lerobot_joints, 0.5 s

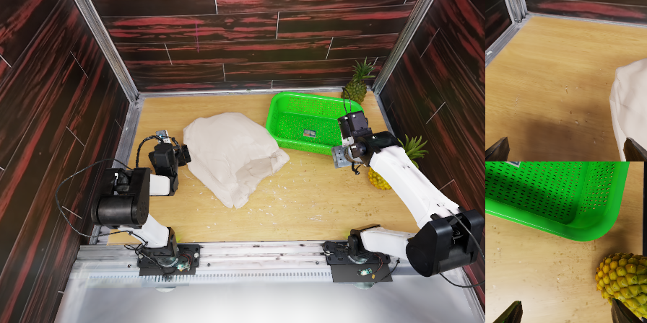R joints 13 67 57 -54 21 3, 274 -298 168, 46 -25 -85, 4 -95 30, 68. L joints -1 89 22 40 -13 -7, 380 333 75, 87 20 -45, 23 -97 1, 90. Camera -179 42 884, 52 2 -85, -1 -100 -3
{"right_j1.pos": 13.3, "right_j2.pos": 67.3, "right_j3.pos": 56.8, "right_j4.pos": -54.3, "right_j5.pos": 21.0, "right_j6.pos": 2.6, "right_grip.pos": 76, "left_j1.pos": -0.8, "left_j2.pos": 88.6, "left_j3.pos": 22.3, "left_j4.pos": 40.0, "left_j5.pos": -12.7, "left_j6.pos": -7.1, "left_grip.pos": 100}

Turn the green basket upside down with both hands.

{"right_j1.pos": 22.5, "right_j2.pos": 60.0, "right_j3.pos": 37.9, "right_j4.pos": -20.4, "right_j5.pos": 22.6, "right_j6.pos": 44.9, "right_grip.pos": 69, "left_j1.pos": -0.8, "left_j2.pos": 88.6, "left_j3.pos": 22.3, "left_j4.pos": 40.0, "left_j5.pos": -12.7, "left_j6.pos": -7.1, "left_grip.pos": 100}
